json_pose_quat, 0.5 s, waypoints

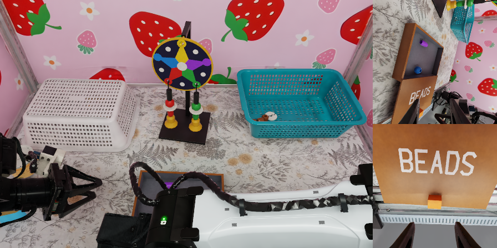R 45 29 124, 3 4 -100, -1 -100 -4, 54. L 205 202 172, 38 -78 -50, 22 -45 87, 39. Camera -119 0 714, 69 1 -73, 1 -100 0
{"right": {"position": [0.045, 0.029, 0.124], "rotation": [0.019, -1.000, 0.005, -0.013], "gripper": 0.054}, "left": {"position": [0.205, 0.202, 0.172], "rotation": [0.489, 0.843, 0.193, 0.113], "gripper": 0.039}}

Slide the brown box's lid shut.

{"right": {"position": [0.038, 0.031, 0.078], "rotation": [0.001, -1.000, 0.023, 0.003], "gripper": 0.055}, "left": {"gripper": 0.040}}
